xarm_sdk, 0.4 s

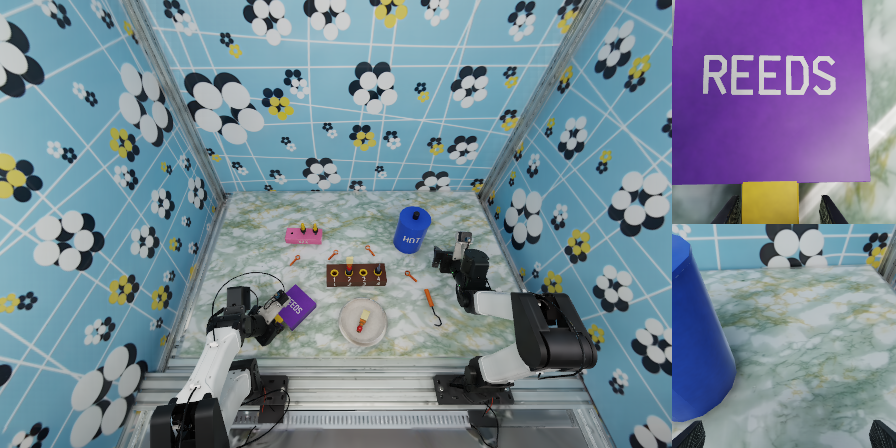R 396 -319 99, 92 -7 -39, -8 -100 0, 93. L 175 255 28, 34 -37 -86, -69 -72 3, 46. Camera -116 65 884, 62 0 -78, 0 -100 -1
right.set_servo_cartesian([396.4, -319.1, 98.8, -179.9, -66.9, -4.5])
right.set_gripper_position(850)
left.set_servo_cartesian([175.5, 254.6, 27.6, 177.8, -30.2, -42.7])
left.set_gripper_position(419)

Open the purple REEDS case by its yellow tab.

left.set_servo_cartesian([180.6, 258.3, 27.8, 179.8, -29.8, -42.9])
left.set_gripper_position(417)
